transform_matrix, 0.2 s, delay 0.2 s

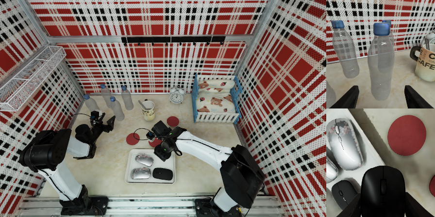R 239 -51 86, 15 21 -97, 83 -56 0, 54. L 436 278 130, 95 -31 -6, -31 -95 0, 65. Camera -49 -60 796, 64 1 -77, 1 -100 0
right matrix: 0.540 0.828 0.151 0.239 0.800 -0.560 0.214 -0.051 0.262 0.005 -0.965 0.086; gripper: 0.054
left matrix: 0.056 -0.314 0.948 0.436 -0.019 -0.949 -0.314 0.278 0.998 0.000 -0.059 0.130; gripper: 0.065

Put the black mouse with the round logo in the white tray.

right matrix: 0.478 0.858 0.186 0.225 0.808 -0.513 0.289 -0.040 0.343 0.012 -0.939 0.052; gripper: 0.013
